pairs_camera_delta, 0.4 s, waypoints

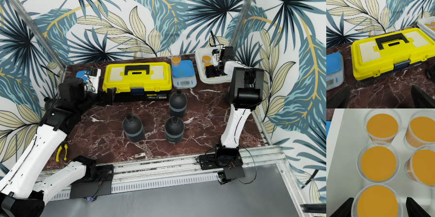R 297 -219 1029, -8 -10 99, 99 -16 7, 72. L -248 -86 725, 26 -49 83, 96 23 -16, 86. Camera 852, -2 -51 -86

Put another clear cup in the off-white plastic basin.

R: position x=-32 y=-29 z=-45 rotation rx=+0.1 ry=+1.2 rz=+2.3 grip=-1 | L: position x=+0 y=+0 z=+0 grip=-1
